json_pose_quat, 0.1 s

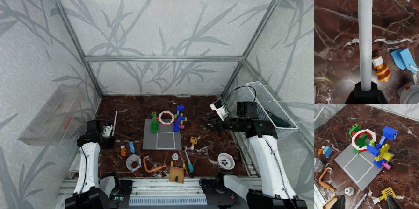R 251 -210 316, 49 63 -61, 65 -72 -22, 50. L 211 335 145, 35 -9 -93, -5 -100 8, 22. Camera -111 61 894, 64 -1 -77, -1 -100 0
{"right": {"position": [0.251, -0.210, 0.316], "rotation": [0.249, -0.853, -0.275, -0.367], "gripper": 0.050}, "left": {"position": [0.211, 0.335, 0.145], "rotation": [0.044, 0.983, -0.015, 0.180], "gripper": 0.022}}

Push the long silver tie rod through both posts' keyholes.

{"right": {"position": [0.250, -0.194, 0.315], "rotation": [0.282, -0.876, -0.241, -0.307]}, "left": {"position": [0.233, 0.313, 0.175], "rotation": [0.041, 0.958, -0.137, 0.249], "gripper": 0.000}}
